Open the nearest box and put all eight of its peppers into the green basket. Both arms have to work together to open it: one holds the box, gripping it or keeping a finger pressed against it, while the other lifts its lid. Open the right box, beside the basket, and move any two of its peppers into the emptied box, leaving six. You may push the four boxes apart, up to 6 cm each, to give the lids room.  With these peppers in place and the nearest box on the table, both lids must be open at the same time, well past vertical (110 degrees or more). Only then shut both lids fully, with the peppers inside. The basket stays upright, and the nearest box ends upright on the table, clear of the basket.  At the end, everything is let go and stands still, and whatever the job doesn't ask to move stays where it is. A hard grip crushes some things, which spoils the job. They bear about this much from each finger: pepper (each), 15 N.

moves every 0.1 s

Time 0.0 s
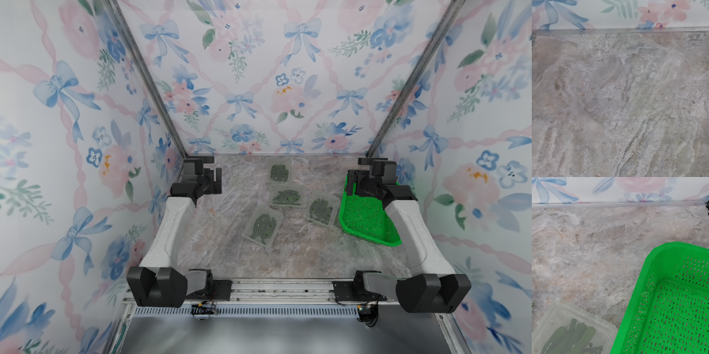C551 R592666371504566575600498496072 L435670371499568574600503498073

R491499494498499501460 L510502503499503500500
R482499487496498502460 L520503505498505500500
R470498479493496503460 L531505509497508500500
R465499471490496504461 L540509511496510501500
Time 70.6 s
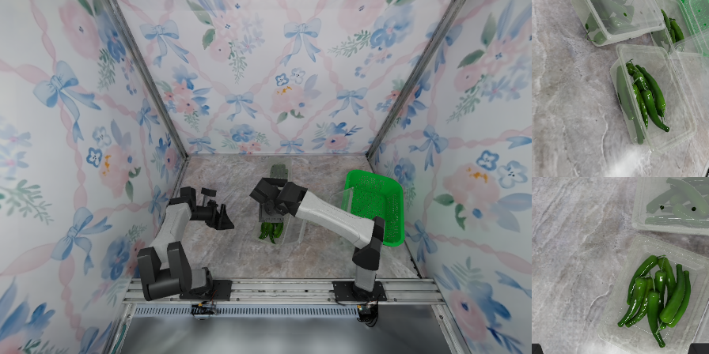C551 R498676339483589543599516504033 L455698342576560527563445445074

R507524483496509487500 L487490489519504495500
R507519486498509489500 L488491490517503496500
R507515486499508490500 L488492489516502496500
R504513487499507491500 L489492491514501496500
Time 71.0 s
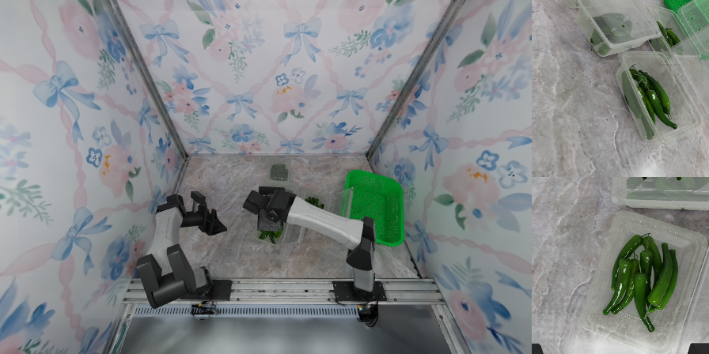C551 R499682334495592540600507498033 L449696341576554536562453437074

R504511489499506492500 L494492492513502496500
R504510492499505493500 L497492493511502497500
R504508493500505493500 L498493493510501497500
R503507493500504494500 L498493494509501497500
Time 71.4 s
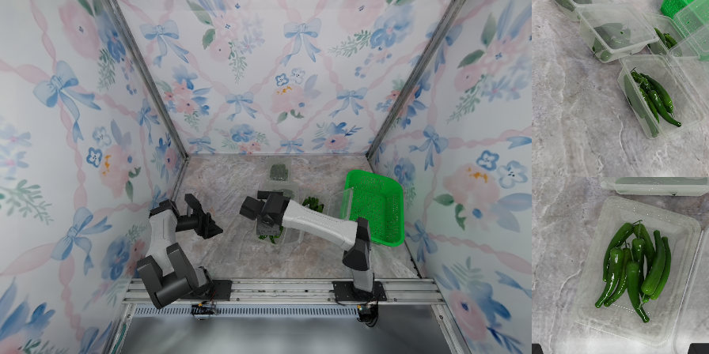C551 R499685331501592538600502494033 L445695340577550541562459433074

R502507493500504494500 L498494495508500497500
R503508493500503494500 L498493495508500497500
R503506496500503495500 L499494496507501496500
R503504498501502496500 L502495497505501496500
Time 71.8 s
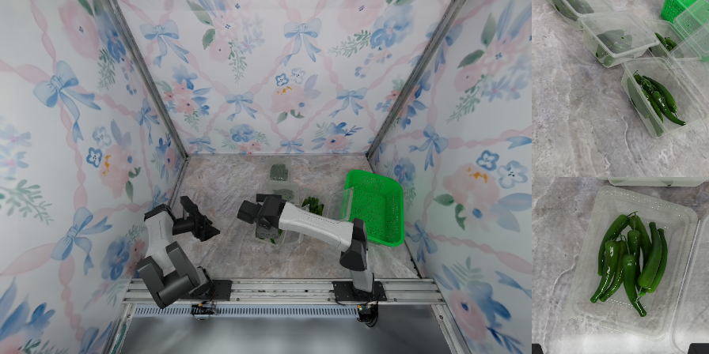C551 R500687329504593537600499492033 L443695340576547544562464431074

R502502499501502497500 L504496498503501496500
R502502500501502497500 L505495499502500497500
R502502500501501497500 L505495500501500497500
R501502500501501497500 L504496500501500497500
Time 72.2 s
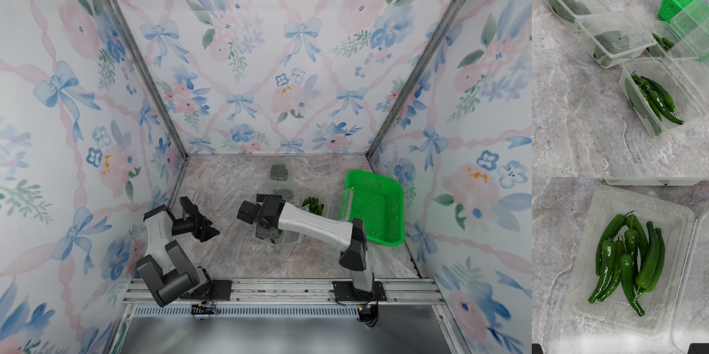C551 R500687329506593537600498491033 L443695339577546544561464430074

L504496500501500497500
L504496500
L503497500
L502499500
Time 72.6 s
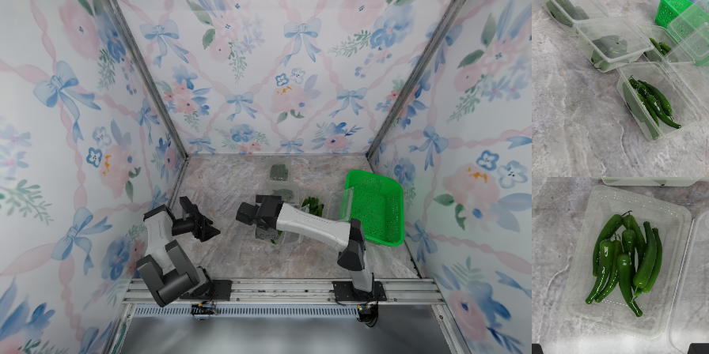C551 R500688329508592537599496491033 L444694340578544544561463429074

hold
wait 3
R503506507498503499500
R507511514496507498500
R512518522493511497500
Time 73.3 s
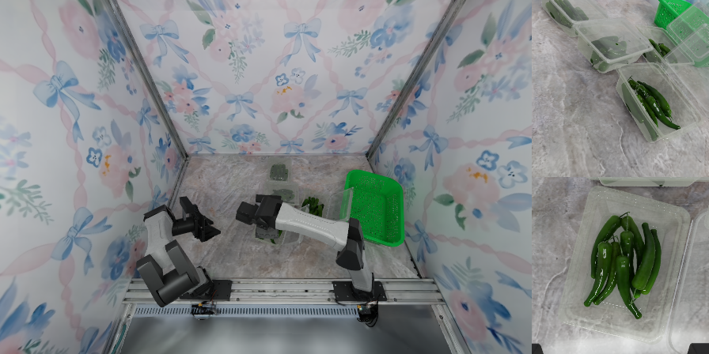C551 R500688329509592537599495490033 L444694340578543544560463430074

R516522528490514497500
R517523529489514497500
R515522526489513498500
R508515514491508499500
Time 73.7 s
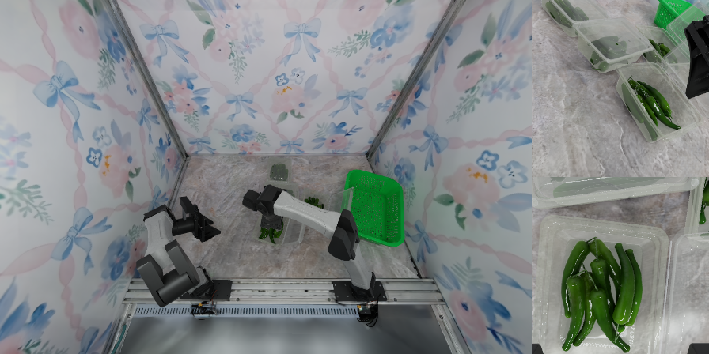C551 R507696340519594528596488475033 L444694339578543544560463430074

R506512510492507500500
R505510509493506500500
R506510509493506500500
R505510509494506500500
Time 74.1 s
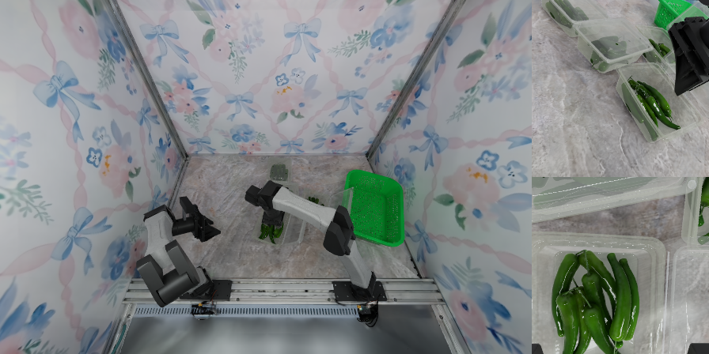C551 R509701345522595521594485469033 L444694339578543544560463430074

R507509509494506500500
R505507506495505500500
R503505504495504501500
R502505504496503501500
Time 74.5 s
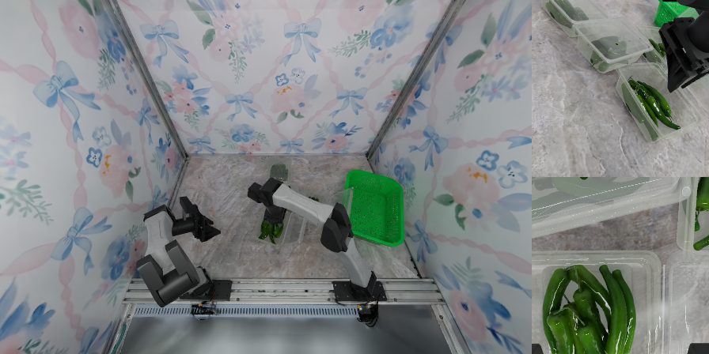C551 R511703347525595517592482465033 L444694339578543544560463430074

R503506504496503501500
R504506505496504501500
R503505504496503501500
R501503502496502501500
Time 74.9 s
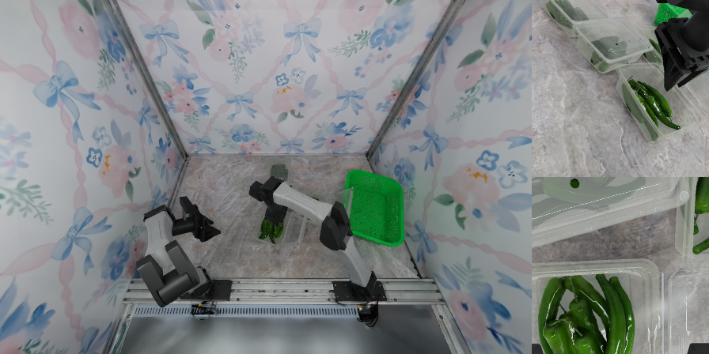C551 R513704349525596515591481463033 L444694340578543545560463429074

R500502500497502501500
R499501499497501501500
R500501498497501501500
hold
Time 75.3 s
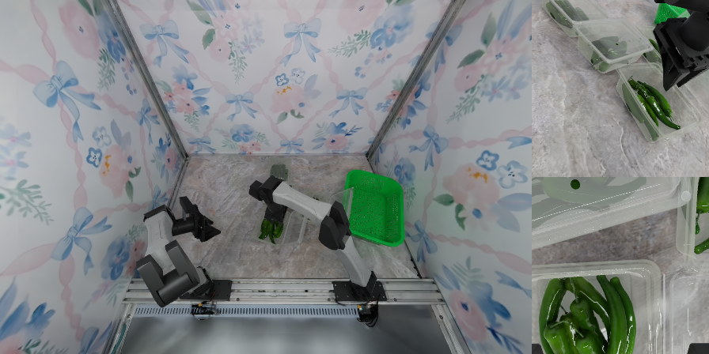C551 R512705349525596514591481463033 L444694340578543545560463429074

hold
hold
hold
hold
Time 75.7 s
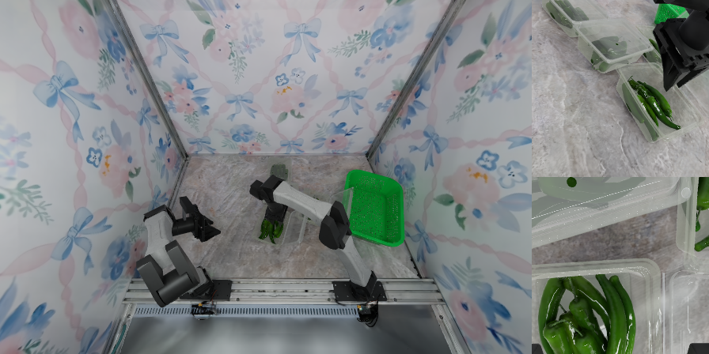C551 R512705349524596512591481462033 L444694340578543545560463429074

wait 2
R502508501
R504515502
R505521503
R504521505
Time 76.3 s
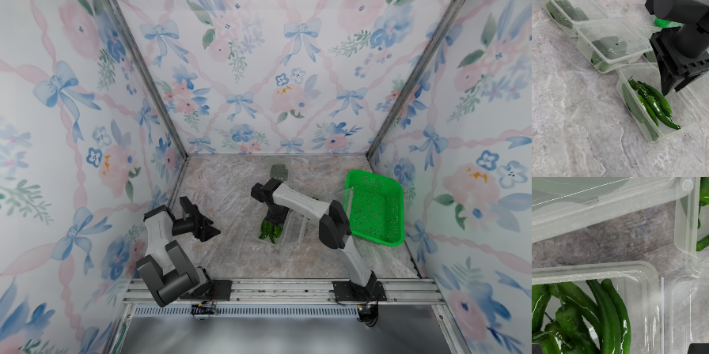C551 R515710348527596509590478462033 L444694340578543545560463429074

R500516507503499503500
R498512508504499504500
R498510507504499504500
R498508507504499504500
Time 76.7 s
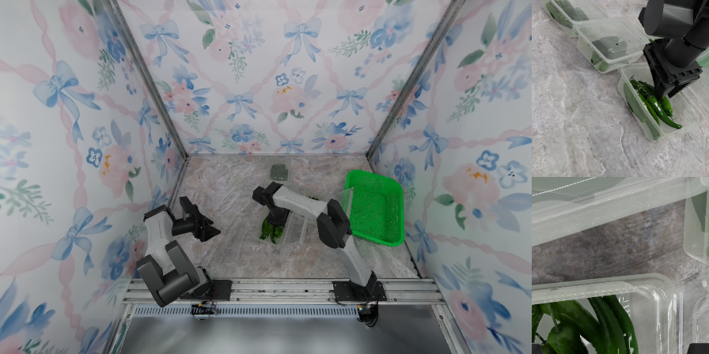C551 R516717349528596508590477462033 L444694340578543545560463429074

R497502507504499504500
R497497506504498504500
R496495506504498504495
R497494505503499503495
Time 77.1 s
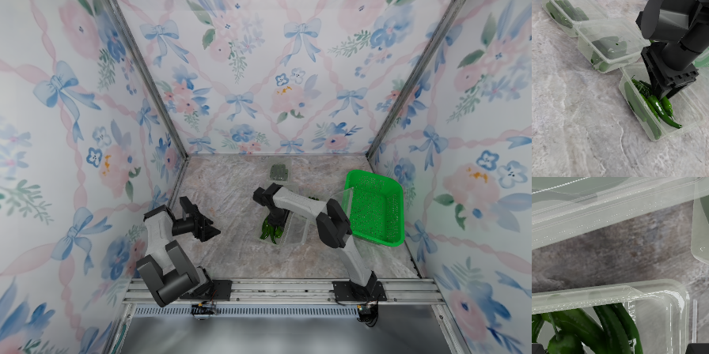C551 R516718349527596509590478462028 L444694340578543545560463429074

R498493505503499503495
R498493505503499503495
R498493504503499503495
R498493503503499502495
